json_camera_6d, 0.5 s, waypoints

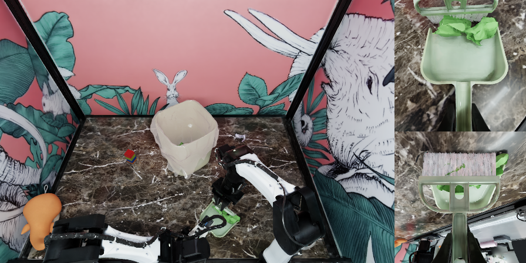R 85 272 808, -27 82 51, 75 51 -41, 18. L 16 391 818, 44 10 89, 73 53 -42, 18. Camera 912, 0 -63 -78
{"right": {"position": [0.085, 0.272, 0.808], "rotation": [0.596, -0.270, 0.756, 0.755, 0.509, -0.414], "gripper": 0.018}, "left": {"position": [0.016, 0.391, 0.818], "rotation": [0.517, -0.840, -0.163, 0.734, 0.533, -0.422], "gripper": 0.018}}

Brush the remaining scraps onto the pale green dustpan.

{"right": {"position": [0.075, 0.283, 0.790], "rotation": [0.622, -0.255, 0.740, 0.732, 0.523, -0.436], "gripper": 0.004}, "left": {"position": [0.016, 0.391, 0.818], "rotation": [0.517, -0.840, -0.163, 0.733, 0.533, -0.422], "gripper": 0.005}}
